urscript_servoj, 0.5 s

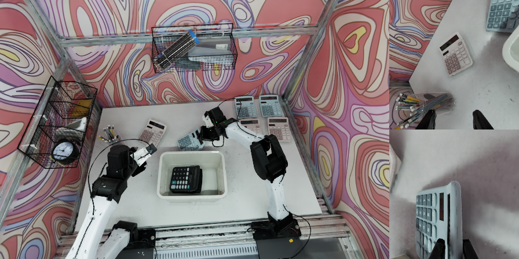R joints 25 124 93 -28 -22 28, 448 -23 72, 27 54 -80, 14 -84 -52, 14. L joints -13 50 49 -34 -3 51, 289 245 236, 79 -14 -60, -57 -53 -63, 35. Camera -128 24 997, 56 -2 -83, -6 -100 -2
servoj([0.4381, 2.1591, 1.6160, -0.4933, -0.3904, 0.4851]) # right
rq_move(219) # right
servoj([-0.2242, 0.8784, 0.8512, -0.5995, -0.0445, 0.8882]) # left
rq_move(161) # left

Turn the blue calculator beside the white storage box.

servoj([0.4375, 2.1454, 1.6201, -0.4475, -0.4189, 0.4963]) # right
rq_move(255) # right
rq_move(159) # left
